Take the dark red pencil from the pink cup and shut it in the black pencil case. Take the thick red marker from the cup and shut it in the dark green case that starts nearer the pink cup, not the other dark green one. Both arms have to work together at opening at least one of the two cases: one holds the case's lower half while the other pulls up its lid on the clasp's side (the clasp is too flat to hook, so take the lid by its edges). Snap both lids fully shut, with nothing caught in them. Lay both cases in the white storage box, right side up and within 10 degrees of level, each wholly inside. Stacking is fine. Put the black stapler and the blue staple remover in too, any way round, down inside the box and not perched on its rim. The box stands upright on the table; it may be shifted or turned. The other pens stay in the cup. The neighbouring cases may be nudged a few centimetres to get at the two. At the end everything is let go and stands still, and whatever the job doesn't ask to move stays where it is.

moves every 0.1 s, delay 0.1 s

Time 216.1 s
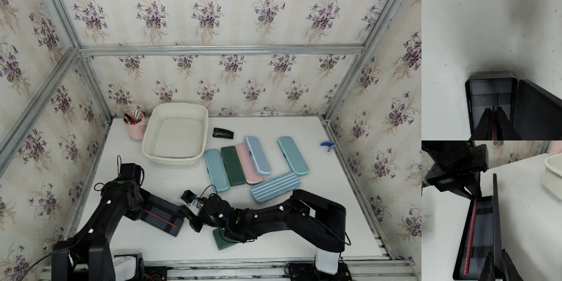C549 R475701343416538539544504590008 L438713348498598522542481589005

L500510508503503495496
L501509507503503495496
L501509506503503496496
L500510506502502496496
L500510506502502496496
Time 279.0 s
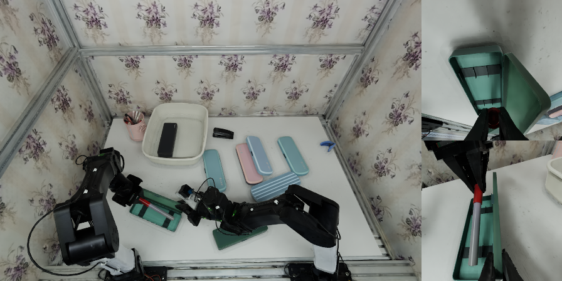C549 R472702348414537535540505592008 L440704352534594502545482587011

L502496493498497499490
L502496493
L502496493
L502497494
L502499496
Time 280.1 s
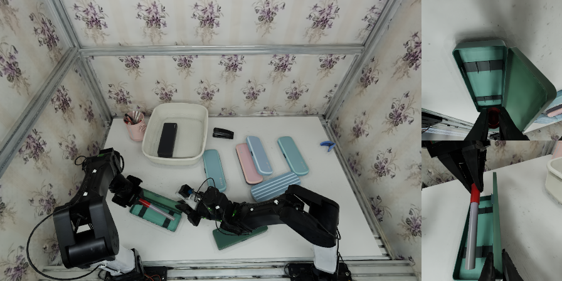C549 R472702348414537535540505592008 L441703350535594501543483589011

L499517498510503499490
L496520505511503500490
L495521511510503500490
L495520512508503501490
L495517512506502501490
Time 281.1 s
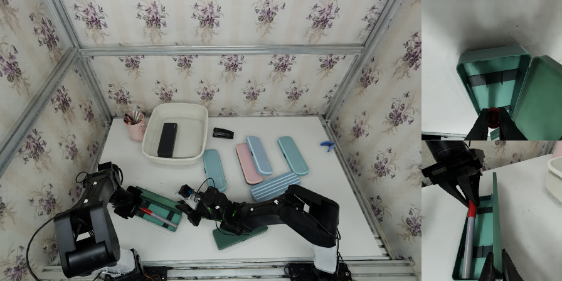C549 R472702348414538535540504592008 L441713347539592508542475587011

L495519508503502503490
L495516507502502503490
L495513506501502503490
L495511505501502503490
L495510505501502503490
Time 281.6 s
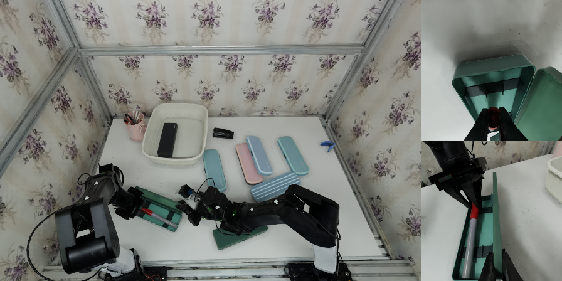C549 R472702348414538535540504592008 L441716348539592509542473587011

L495509504501502503490
L495509504501502503521
L495507504501502503521
L496505504501502503517
L498501503
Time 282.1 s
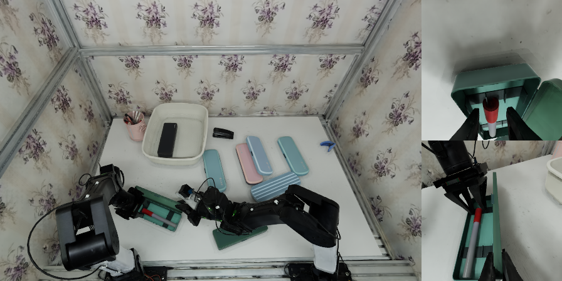C549 R472702348414537535540505592008 L440718349537592510543474586030

L499500501
hold
hold
hold
hold
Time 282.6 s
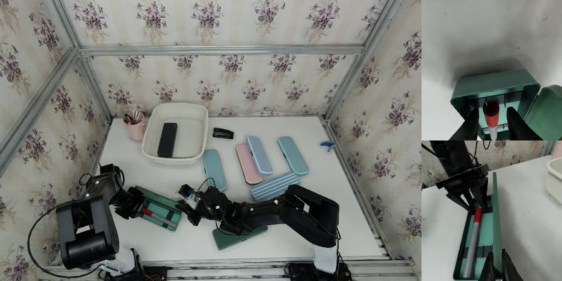C549 R472702348414537535540505592008 L439718349536593510545474586030

hold
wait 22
L500491501
L500483501
L501472500501499503500
L503464497501498506500
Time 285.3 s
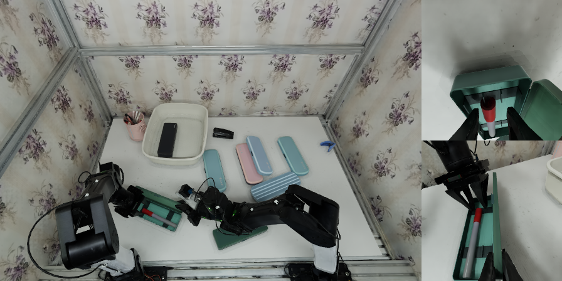C549 R472702348414537535540505592008 L439716350536593510545474585030

R499501497505500498494 L505467493501496515496
R498501495510500496494 L504474491501493523500
R497502493519501491494 L503482489500490529493
R495503488527502488494 L498486490501486533495
R495505486533503485494 L493487492502484535493
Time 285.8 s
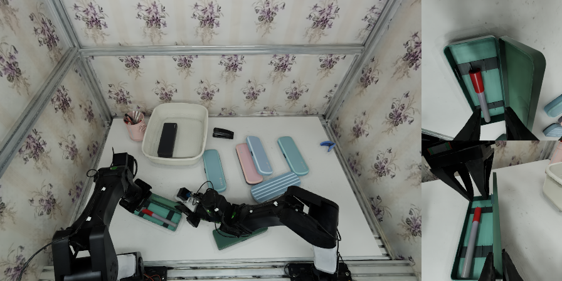C549 R471702346416537539539493592008 L445704349517598514552479583024

R495506488537504484494 L489485494504482536495
R496510490538504483494 L488481497507482537493
R495514490539503483493 L488478501509482537500
R494519490539502483494 L487480503510483532500
R493519489539502483493 L486483504509485528500
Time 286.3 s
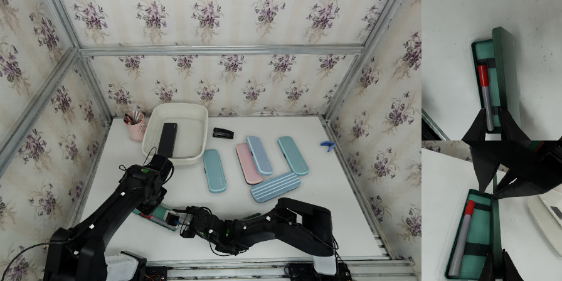C549 R469703340424532556535448578008 L449700346476596515550499587014

R496515494533503487494 L483488500507487520500
R499511499527504490493 L483491499505491514500
R501507502517504493515 L485493499504493509500
R502505504510504496516 L488494499503496507500
R502503504506503498513 L490495500503497505500
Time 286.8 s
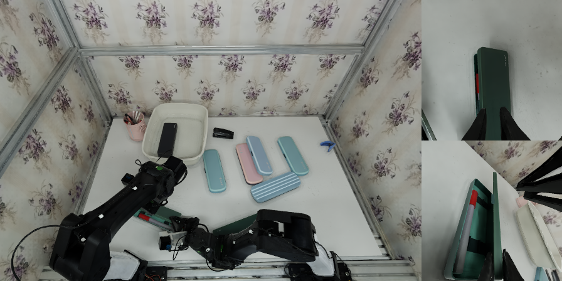C549 R467707336427523564524420556015 L447697346459590517541502591014

R501506502503502499500 L491496500502498505500
R508505495 L493497500502499504500
R514503489 L495498500
R524495480 L497499499
R532483474
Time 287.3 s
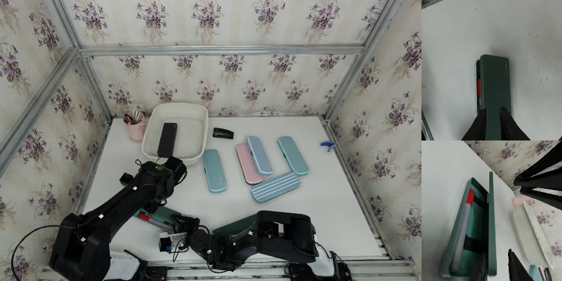C549 R469707335428522566523418552022 L445696347455588518539501592014

R534464483499502502510
R534458495497504503510
R535476526492506502511
R537499550487507499507
R539519569483507497510 L500502499
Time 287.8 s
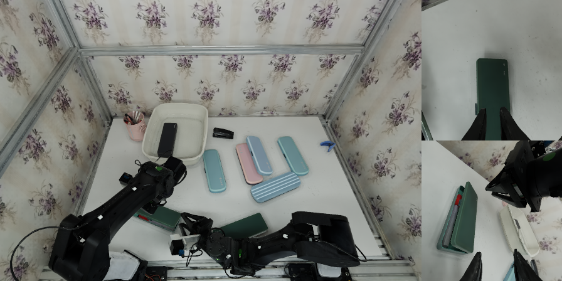C549 R479690333428517567530420552036 L445696347455587518539501592014

R538525570481505496507
R533522562480502499509
R529517558480500501506
R526513558480500502510
R523509560480500504507
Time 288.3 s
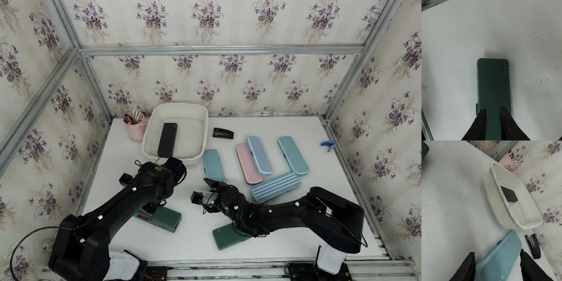C549 R496695366439531573538430561050 L445696346455587518539501592014

R522511560480500504510 L506506497
R523519559478499503506 L512511495
R524527558476499501510 L520518492
R525530556475499501507 L525523492
R525529556475500501510 L525524492501497499500
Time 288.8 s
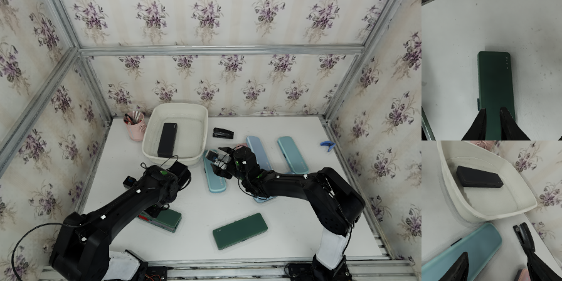C549 R509692397443538573548444567066 L448699344454587518541503591014

R525529556475500502506 L524523493501496498500
R525530556475501502509 L516515497502496497500
R526531555474501502507 L510509499501496497500
R525532549474501502509 L505505501501496498500
R523533544474501502505 L504503500500498498500
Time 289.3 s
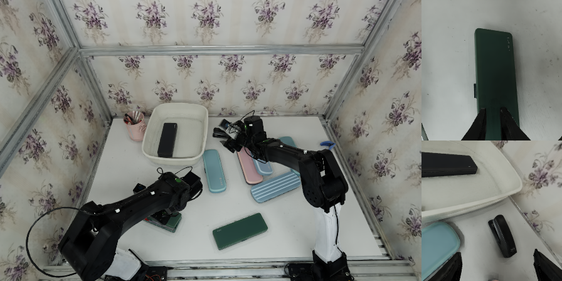C549 R521692429446548569556459572080 L454705342454587519540502592014

R517534526476500502500 L504503500
R511535512479499501500 L504503500
R505534496482498501500 L503503500
R498529489485498501500 L503502500
R496525488488498501500 L502501500
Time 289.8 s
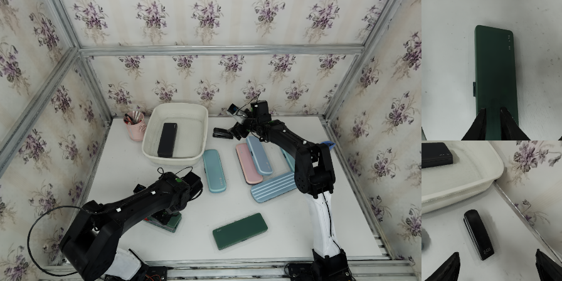C549 R529695443448556564559470575084 L455705342455587518539501592014

R497522491490498501500
R496519492492498501500
R496519493492498501500
R497518493493499501500
R498513495495499501500
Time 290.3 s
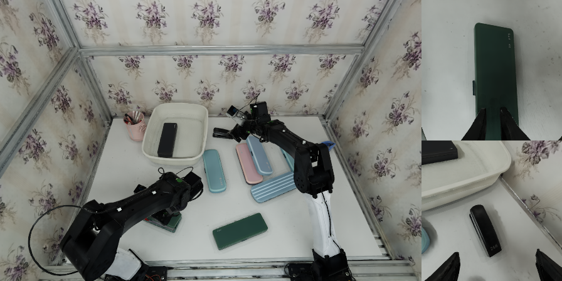C549 R529698441447560560558475577084 L455706342455588518539501592014

R499505497
hold
hold
hold
hold
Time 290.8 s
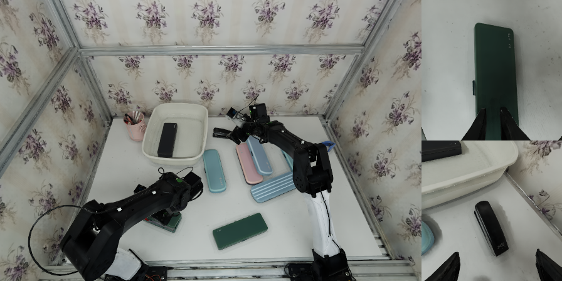C549 R528701440446562557558478579084 L455706342455588518539501592014

R496504504501501500500 L500507501500498500500
R490508507501502500500 L499514501500496500500
R485512510501503500500 L499522500500496500500
R480513513501503499500 L497526498500497500500
R481513515502504499500 L497527497
R485512516503504499500 L498527498
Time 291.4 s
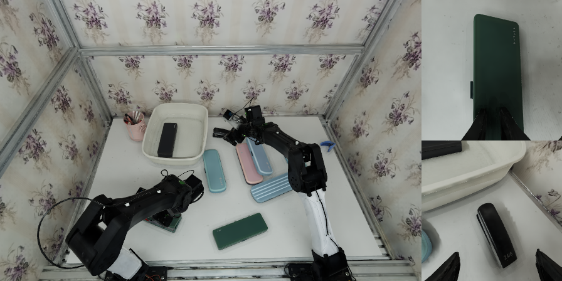C549 R524706442446562556558480579084 L455711341454587516537502593014

R490517514502504499500 L499522498
R493521515502504499500 L500515499
R494521515503503499500 L502508500
R493519514504503499500 L502509500
R494509511504502499500 L503502504501499498510
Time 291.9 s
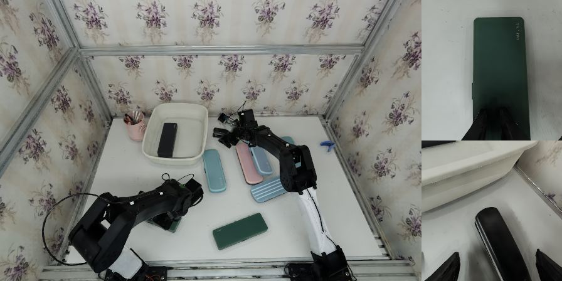C549 R520715445447564556560481578084 L454715341453587516537502593014

R495499510505502500500 L504495508501499498510
R497494508505502500500 L505495508501499498522
R498495507504502499500 L505494507500499498517
R499496506504502499500 L501497503499499499525
R499496506503502499500 L499498500499500500517
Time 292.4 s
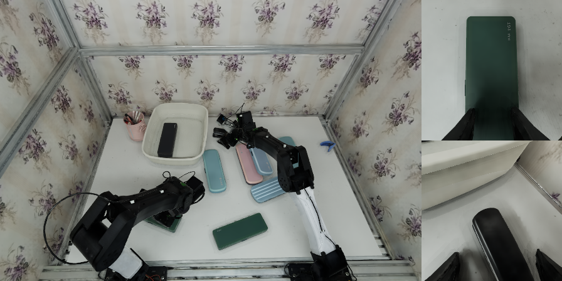C549 R519717447447563557560480577084 L456714343454587518537500593043

R499497504503501499500 L497499499499500500509
R499498503 L497499499
R500499502 L497499499
L497499499
R500501500500500500460 L498499499499500500516
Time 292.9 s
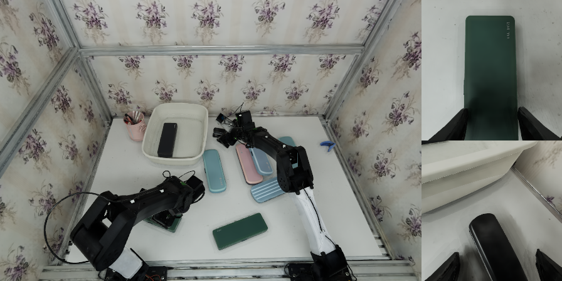C549 R518716448449562560561477576084 L456714343455587517536500593055

R500500500500500500460 L499499499499500500516
R500500500500500500460 L499499499499500500525
R500503498498500500460 L500499499500500500517
R500504497498499500464 L500499500500500500509
R501505496497499500470
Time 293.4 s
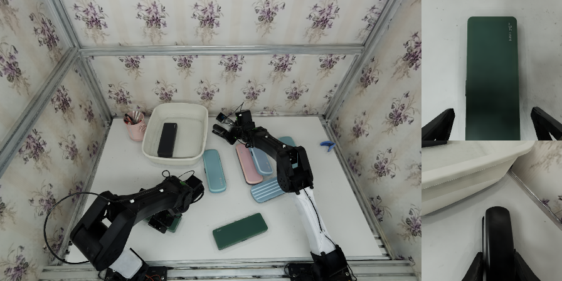C549 R518715449449560561561476575031 L456714343454588516536502593087

R501505496497499500470
R500505496497499500470
R500505496 L501505501
R500505497 L501511501
R500504497 L501514501
R501504498 L500514500
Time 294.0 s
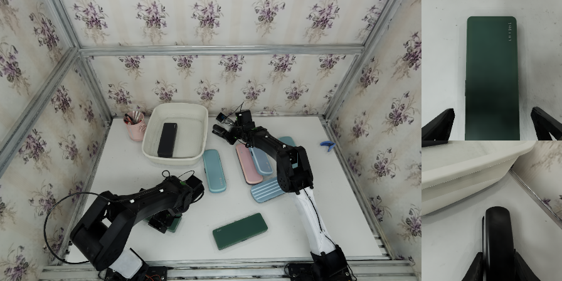C549 R518715448449561560561476576031 L456714343455588517536501593087

R501504498 L499515499
R501504498 L500516499
R501504499 L499517499
R501504499 L500517499
R501504499 L500517500
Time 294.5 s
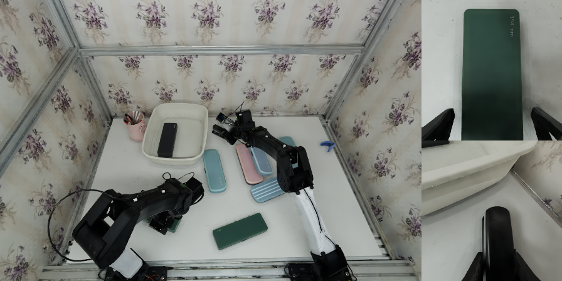C549 R518715448448561560561477576031 L456718343455588517536501593087

R501504499 L500515500
R501504499 L500512499
R501504499 L499509499
R501503499 L499508498
R501504499 L499508498
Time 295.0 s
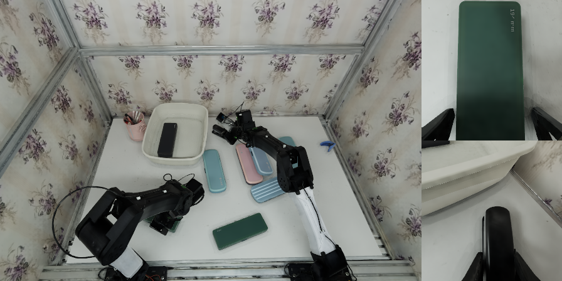C549 R518715448448561560561477576031 L456720344455588517536500593087

R501504499 L498508497
R501503499 L499506498
R501503499 L500503499500500501460
R501503499 L501501500500500500460
R501504499 L500500500500500500460
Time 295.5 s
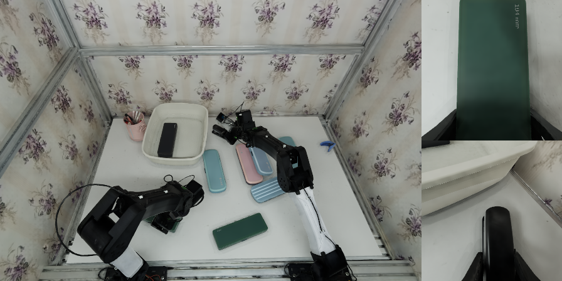C549 R518715448448561560561477576031 L456722343454588516536501593069

R501503499 L500500500500500500460
R501503499 L500500500500500500460
R501503499 L500500500500500500460
R501503499
R501503499
R500503499
R501503499
R501503499
R500503499
R501503499
R500503499
R501503499
R501503499
R500503499
R500493499500501500490 L500491500
R501483499 L500482500
R501465500502501501490 L500460509500507500490
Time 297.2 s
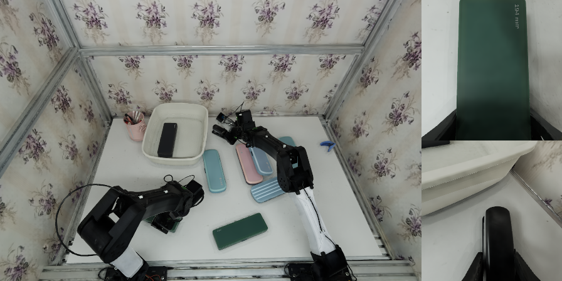C549 R518715448448561560561477576031 L455721343454588516536502593068

R500446501504501501490 L500439519501513500490
R501428499505501502490 L498425531501522500490
R500410498507502503490 L493422536500528502490
R502390487509505505490 L489434543498533505490
R503370478512508507490 L489446550497536506490
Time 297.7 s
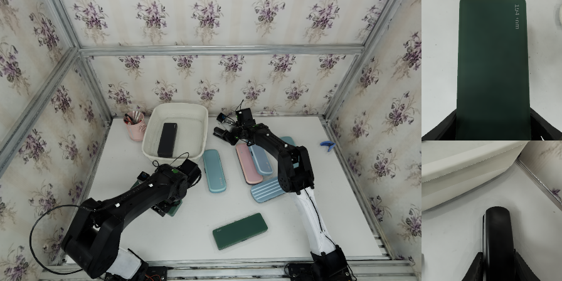C549 R520715444450568553561483578031 L457700354462589527551496586068

R502357466515512509490 L492464563497537506490
R499349462518513511490 L496477574498539505490
R493359457519515512490 L500489584499540503490
R489375454518516512490 L503491591502541501490
R483400447516517511490 L505487596505541499490
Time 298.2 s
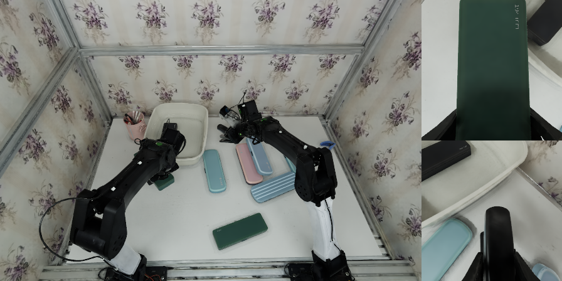C549 R522689424457572555570488570031 L452692377470590532580505560068

R479417442515518511490 L506484599507541498490
R474434442514518512490 L506484599507540498490
R472441445515520514490 L505484597508540498490
R470452454516521516490 L505492587507536499490
R468461461517522517490 L505500576507532499490
